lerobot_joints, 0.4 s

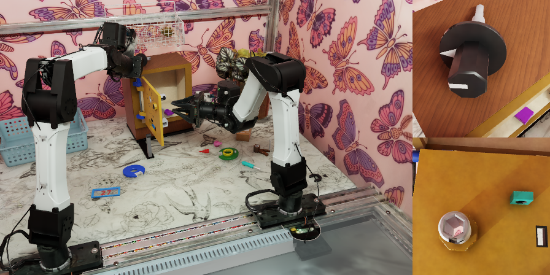R joints 15 102 37 65 -42 86, 385 -82 189, 54 84 0, 5 -3 -100, 24. L joints -30 110 102 -22 -1 1, 494 22 286, 76 -43 -50, -50 -87 -1, 3. Camera -685 148 715, 82 -26 -51, -30 -95 0
{"right_j1.pos": 15.2, "right_j2.pos": 102.5, "right_j3.pos": 36.9, "right_j4.pos": 64.7, "right_j5.pos": -42.3, "right_j6.pos": 86.2, "right_grip.pos": 26, "left_j1.pos": -30.2, "left_j2.pos": 109.8, "left_j3.pos": 102.0, "left_j4.pos": -22.3, "left_j5.pos": -0.5, "left_j6.pos": 0.5, "left_grip.pos": 3}

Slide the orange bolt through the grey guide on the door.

{"right_j1.pos": 11.3, "right_j2.pos": 81.1, "right_j3.pos": 32.1, "right_j4.pos": 30.2, "right_j5.pos": -37.9, "right_j6.pos": 74.3, "right_grip.pos": 26, "left_j1.pos": -30.3, "left_j2.pos": 103.8, "left_j3.pos": 102.0, "left_j4.pos": -28.2, "left_j5.pos": -0.6, "left_j6.pos": 0.5, "left_grip.pos": 2}
